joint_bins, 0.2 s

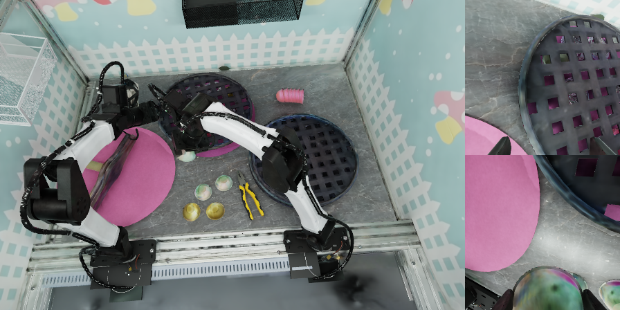R joints 51 124 117 -68 -13 37, 279 91 133, -1 33 -94, 25 -91 -32, 57. L joints -7 95 65 -16 13 -17, 443 218 134, 65 -29 -70, -4 -93 35, 65. Camera -139 -50 899, 46 -1 -89, -6 -100 -2

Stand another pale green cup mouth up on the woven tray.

109 143 156 106 81 138 124 123 80 50 201 123 73 211
